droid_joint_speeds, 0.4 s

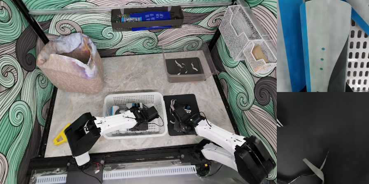R joints 32 64 23 -39 11 49, 164 -242 17, 26 -8 -96, -31 -95 -1, 2. L joints -63 106 68 -48 -10 -63, 178 11 41, 19 0 -98, -1 -100 -1, 40. Camera -88 15 919, 49 -2 -87, -7 -100 -2

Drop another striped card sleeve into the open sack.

[0.01, -0.25, 0.25, -0.64, 0.02, 0.02, 1.00, 0.00, -0.35, 0.54, -0.72, -0.01, 0.00, 0.59]
